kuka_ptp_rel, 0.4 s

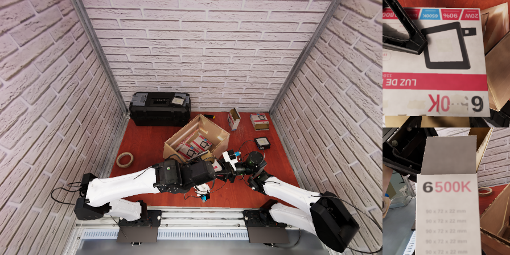R joints 33 63 20 43 -61 12, 154 -32 240, -7 100 0, 97 7 -22, 37. L joints -78 74 78 -63 -36 90, 159 34 284, 66 -30 -69, -18 83 -53, 51. Camera -128 71 893, 63 -1 -78, 0 -100 2

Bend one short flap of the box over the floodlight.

R: GRIP(35.2)
L: PTP_REL {A1 0.04, A2 -0.06, A3 0.69, A4 -0.76, A5 -0.08, A6 0.02}
L: GRIP(49.8)
